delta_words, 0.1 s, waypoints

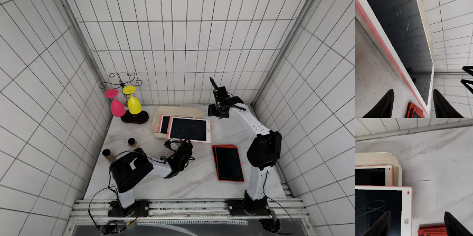R 234 692 602, 2 86 51, 99 4 -10, 71. L 48 787 447, 25 34 90, 35 -90 25, 52. Camera 892, -1 77 63, 100 1 0

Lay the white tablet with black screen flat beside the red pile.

R right 0 tipaway 0 close 1 L right 3 down 14 near 4 tipaway 6 ccw 11 tipright 14 close 6
